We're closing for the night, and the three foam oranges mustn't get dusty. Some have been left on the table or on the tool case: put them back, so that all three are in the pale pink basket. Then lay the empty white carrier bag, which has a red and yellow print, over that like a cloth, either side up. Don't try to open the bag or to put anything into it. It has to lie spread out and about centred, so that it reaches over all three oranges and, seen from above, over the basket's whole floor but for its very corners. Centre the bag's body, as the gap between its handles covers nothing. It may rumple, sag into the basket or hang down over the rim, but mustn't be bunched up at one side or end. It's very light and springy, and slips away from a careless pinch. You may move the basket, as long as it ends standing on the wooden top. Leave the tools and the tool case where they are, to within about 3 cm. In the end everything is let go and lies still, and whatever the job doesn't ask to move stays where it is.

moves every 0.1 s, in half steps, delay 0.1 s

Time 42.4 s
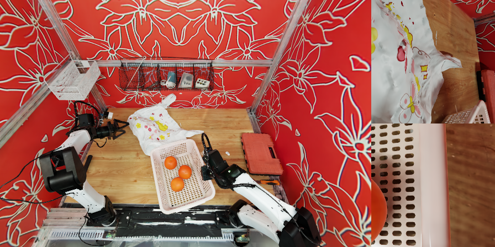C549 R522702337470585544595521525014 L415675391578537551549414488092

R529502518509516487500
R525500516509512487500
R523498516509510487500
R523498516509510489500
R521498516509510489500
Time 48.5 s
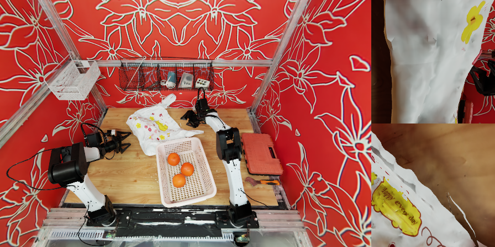C549 R495703424429562533561578483059 L414701390572530563524405517092

R481530536495502514500 L507518508496496494500
R481522538499502514500 L507518508496496496500
R482524531499502512500 L506520506494496494500
R486528525497500510500 L506520504494496496500
R490528521497500510500 L506518504494498496500
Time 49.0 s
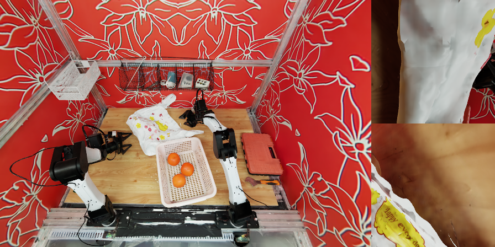C549 R491708431425558533553582478059 L414703390571529564522404520092

R491526519497500508500 L506518502496498496500
R493526515497500508500 L506518502496498496500
R491524517498500506500 L506518502496498496500
R493526517498500506500 L506516504494498496500
R495524512 L506514504
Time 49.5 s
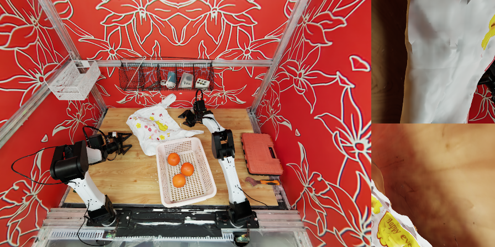C549 R490710434423555533550583476059 L414704390571529564520404520092

R499522508 L506514502
R498518504 L506512502
R498516504 L506512502
R500516504 L506510502
R500516506 L502506502
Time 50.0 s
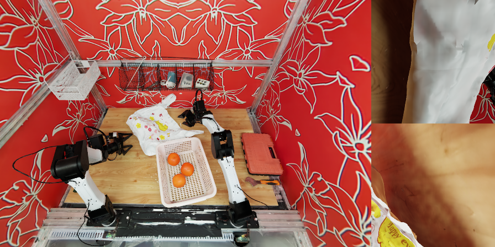C549 R489711434423555533549584475059 L415706390571529564519404522092

R500514504
R500510502
hold
hold
hold
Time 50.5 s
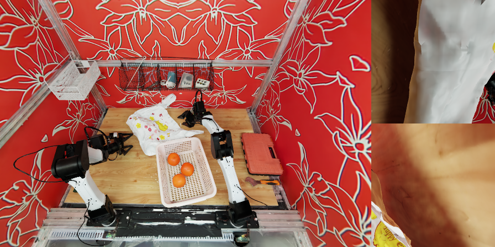C549 R489712435422554532548584476059 L415706391571530564519405523092

hold
hold
R481514485502488506500 L519516515
R462526471505478512500 L536534531
R447528458503472514500 L551530540
